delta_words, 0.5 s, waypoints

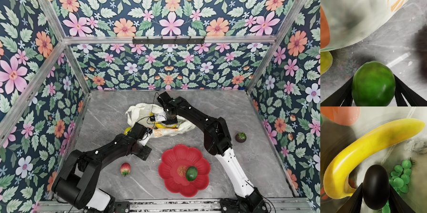R 52 846 589, -5 94 34, -17 -35 92, 49. L -96 845 384, 18 94 28, 84 0 -54, 71. Camera 882, 0 78 63, 100 0 0

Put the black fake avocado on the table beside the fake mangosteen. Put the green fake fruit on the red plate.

R up 41 near 27 tipnear 2 tipright 1 close 6 L right 78 up 90 near 54 tipaway 1 cw 15 close 6
